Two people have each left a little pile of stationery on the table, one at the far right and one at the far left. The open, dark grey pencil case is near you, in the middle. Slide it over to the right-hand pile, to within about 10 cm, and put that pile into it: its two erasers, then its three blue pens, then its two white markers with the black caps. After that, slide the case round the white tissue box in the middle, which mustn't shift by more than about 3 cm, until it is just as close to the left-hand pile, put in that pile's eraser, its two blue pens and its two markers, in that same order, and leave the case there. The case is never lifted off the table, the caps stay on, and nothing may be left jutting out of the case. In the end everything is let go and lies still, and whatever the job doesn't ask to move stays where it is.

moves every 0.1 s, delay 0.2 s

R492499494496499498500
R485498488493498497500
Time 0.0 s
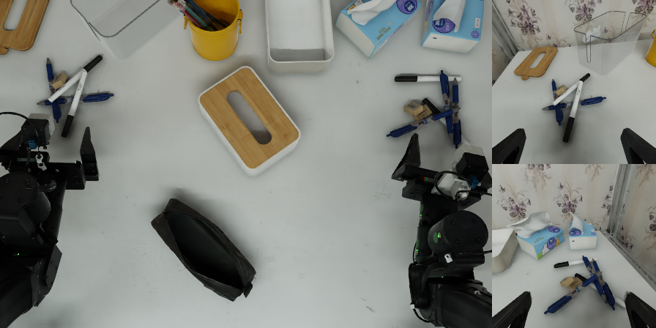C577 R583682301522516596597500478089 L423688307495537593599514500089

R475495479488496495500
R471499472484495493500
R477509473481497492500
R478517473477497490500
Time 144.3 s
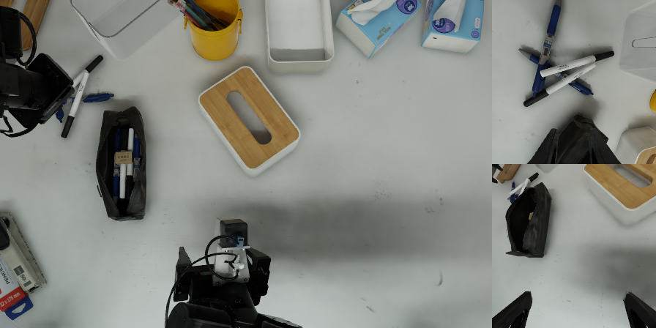C577 R488684259473568568596526512088 L421689325510596527575475561028

L478502507495514512500
L477502511496513512500
L481502507496510509500
L483501504496508508500
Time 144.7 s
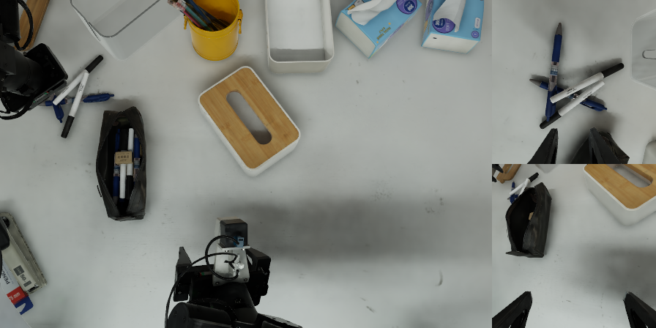C577 R488684259473568568596526512088 L416692329502597523585486550028

L484500504497507507500
L484499505497506507500
L485500505497506506500
L486500504498505506500
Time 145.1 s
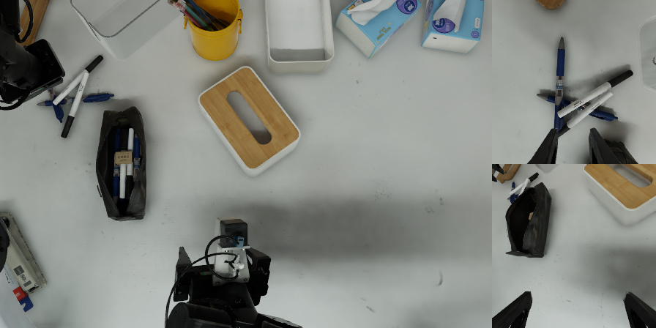C577 R488684259473568568596526512088 L414693331498598521589492544028

L486500503498505505500
L486500503497505505500
L487498504498504504500
L489498502498503504500
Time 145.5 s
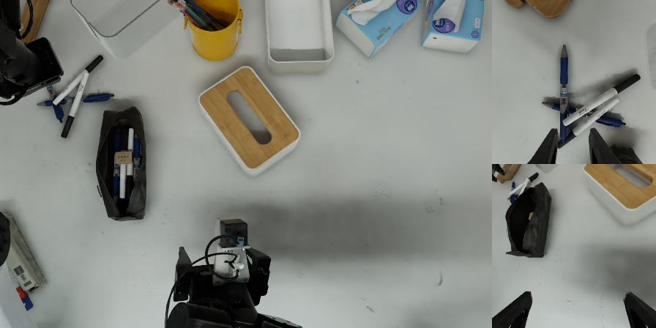C577 R488684259473568568596526512088 L412695333495598519592496540028

L492497499499502503500
L493496499
L493496500
L493496500
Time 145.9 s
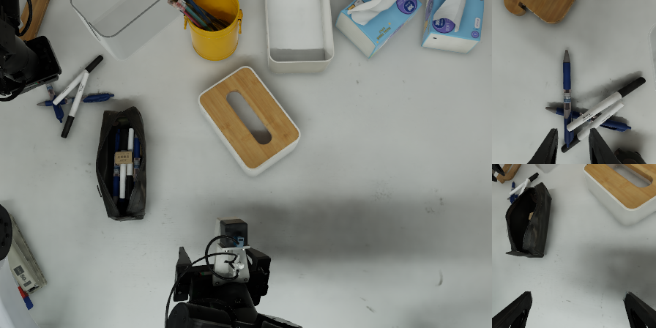C577 R488684259473568568596526512088 L411695334494598518592498538028

L494496500
L496496500
L498498500
hold
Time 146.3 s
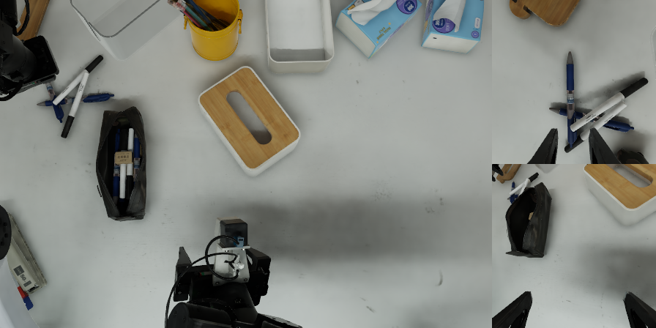C577 R488684259473568568596526512088 L409694334493598518593500538028

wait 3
L499508501
L498517503
L496529507501500500500
L494541509501500500500
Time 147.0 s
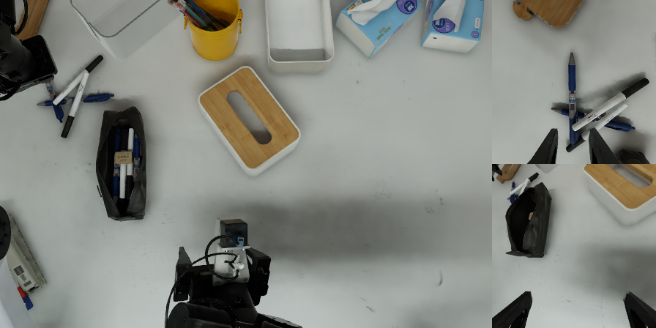C577 R488684259473568568596526512088 L409694334492598519593500537028

L495543508
L496538508
L498530506
L500525503500500499500
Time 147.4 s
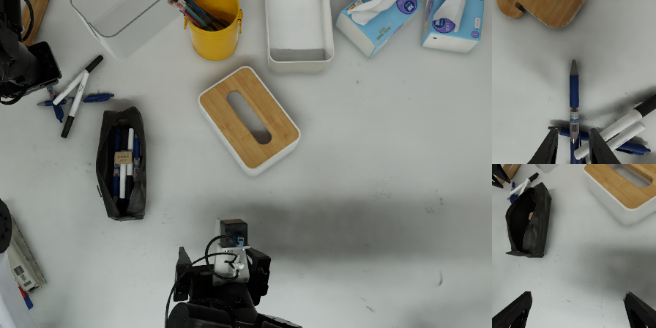C577 R488684259473568568596526512088 L407705336492598518593500538028

L501522499
L501522497497500499500
L501517497
L501514497
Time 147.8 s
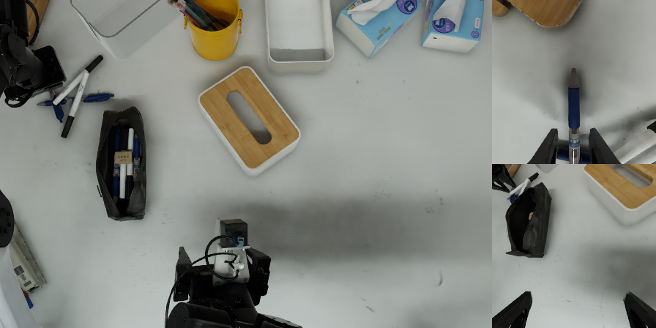C577 R488684259473568568596526512088 L407710337492598519593500538028

L501509498
L501506498
L501505499
L501505499
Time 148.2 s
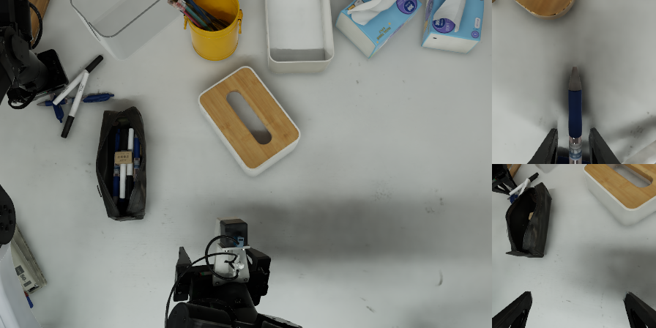C577 R488684259473568568596526512088 L407712337492598517593500538028

L501505498499500499479
L501505498499500499479
L501505498499500499490
L501505497
L501505497
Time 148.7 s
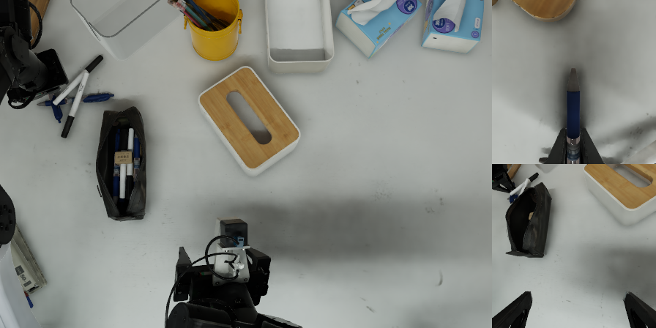C577 R488684259473568568596526512088 L407712337492598518593500538010

L501505497
L501494497
L501483497499500499500
L503470492500503500500
